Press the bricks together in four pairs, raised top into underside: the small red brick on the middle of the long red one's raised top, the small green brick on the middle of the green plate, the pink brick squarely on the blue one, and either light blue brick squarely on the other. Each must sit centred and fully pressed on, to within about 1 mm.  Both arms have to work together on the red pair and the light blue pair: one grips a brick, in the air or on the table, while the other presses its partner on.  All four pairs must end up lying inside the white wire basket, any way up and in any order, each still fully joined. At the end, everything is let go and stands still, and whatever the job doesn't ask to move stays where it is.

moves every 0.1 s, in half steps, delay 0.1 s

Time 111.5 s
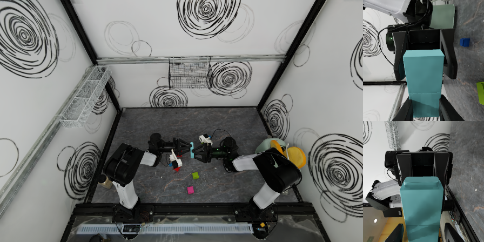C550 R512675340400502497502600497049 L512674351600500499500600500031

hold
R523498503 L479490501497498500490
R548498503 L456480501494494500490
R549512487492504492500 L441464500484484501490
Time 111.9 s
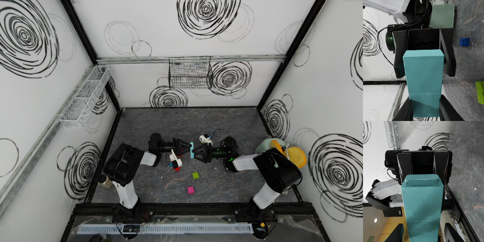C550 R515675341400502498502600498049 L510675352600500502500600498030

R540528466480506483500 L436444496477478500490
R510540451472506472500 L443436492470474499490
R494552449467506465500 L448446496462470499490
R483564455466508458500 L448460501456466499490
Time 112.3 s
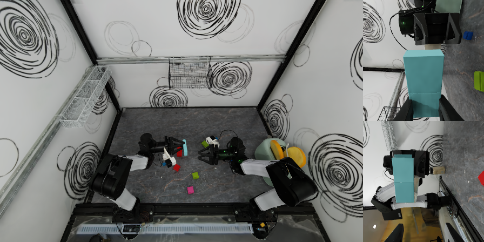C550 R520675336401510501510599491049 L500665351599500514502599489030

R483576458466508449500 L448464504452464497490
R486574463470508445500 L445466504452462497490
R487564467477508443500 L445468504452462494490
R490558467484506442500 L443472503451462493490
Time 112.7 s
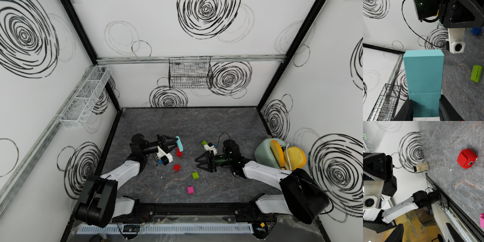C550 R517682329405532500531592478049 L492657351595502532508596473030

R494558466487502442500 L445476504451462493490
R497556466493500442500 L443476503451460490490
R499552467496498442500 L443468503453460490490
R500552469499496442500 L443458503459460487490
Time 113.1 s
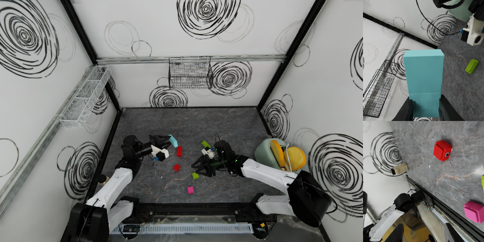C550 R514688323416555497554581476049 L483653351587507549519587455031

R500552472499494442500 L443450503462460487490
R503554472500492441500 L443452503462458484490
R506552472503492441500 L442452501463458483490
R506548472506490443500 L441452500466458483490
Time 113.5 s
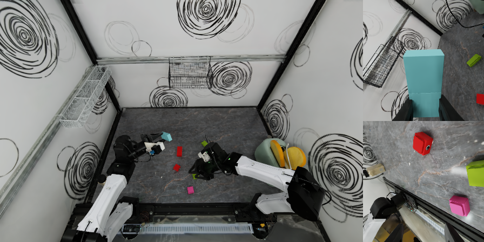C550 R512692318433574493573565481049 L475646352575511565535577446031

R507546473508488443500 L438452497466458483490
R508546475508486443500 L439450496469458480490
R510544476510484445500 L439448493472458480490
R511542477511482446500 L441450492472456480490
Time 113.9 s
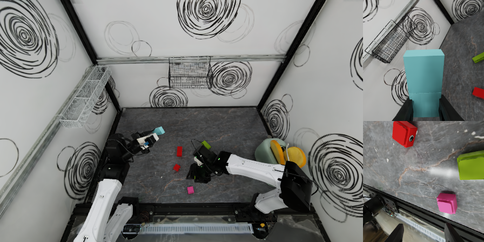C550 R510697313452588492588547491049 L466640352561517577553564444031

R513540476511482446500 L438448492475456480490
R513538479514480446500 L436446490476456479490
R513538479516478448500 L435448489479454479490
R517538480516478448500 L436446487480454477490
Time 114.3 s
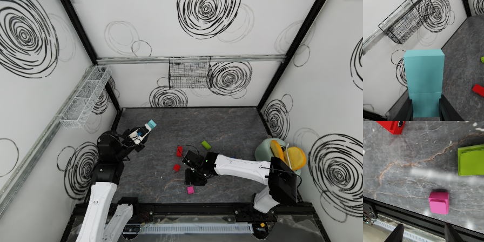C550 R509701309473596493596527504049 L457633352545523587571551450031

R518538482516478448500 L436446484483454477490
R520534486516480453500 L434446484484452479490
R521528490516482459500 L434450487484452479490
R524522496511488469500 L434452487486452477490
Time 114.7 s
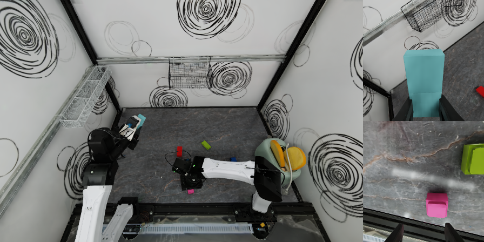C550 R508705306491600498598510517049 L448625351527527592585538464031

R520514500507494476500 L431452487487452476490
R518512501506498483500 L431450484489452477490
R514510500503500486500 L432448483492452477490
R513512499503500486500 L434448482494452477490
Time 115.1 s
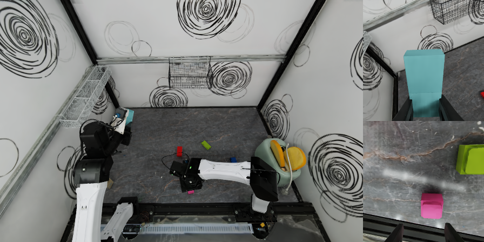C550 R509705307495600500598505519049 L438619351508533594595526483031

R513512499501498487500 L432450480496450479490
R510510499501500490500 L431450479496450479490
R507506499501500493500 L431448479497448480490
L429448477500448480490
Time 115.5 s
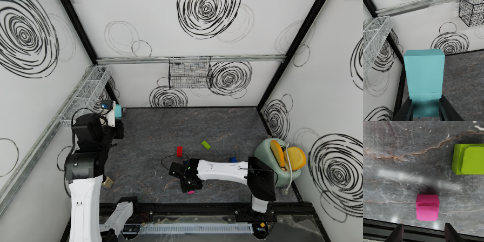C550 R510706306500600500598500520049 L429612350489537592599514506031

L434452476501450482490
L449464475503462486490
L458466475504468490490
L463470477503472492490
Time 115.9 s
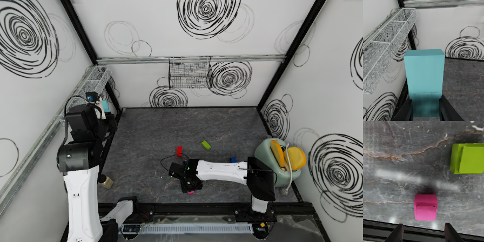C550 R510706306501600501598499520049 L421609350474541587596507526031

L466464477506474494490
L469462477508476494490
L475470477507480496490
L477470480506484497490
